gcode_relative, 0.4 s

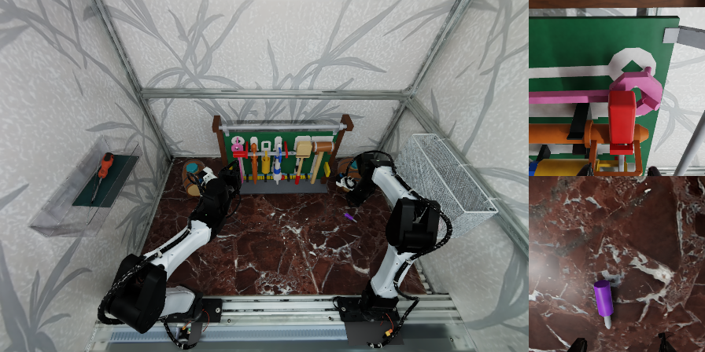R 385 -332 99, 8 -2 -100, 63 -77 7, 44. L 412 158 300, 98 -21 -1, 1 0 100, 31. Camera -116 67 883, 64 -1 -77, -1 -100 1

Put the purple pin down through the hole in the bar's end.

T1 G91 G1 X0.5 Y-0.2 Z-10.8 A-0.1 B0.6 C0.4 S44.5
T2 G91 G1 X0.0 Y0.0 Z0.0 A0.0 B0.0 C0.0 S30.9
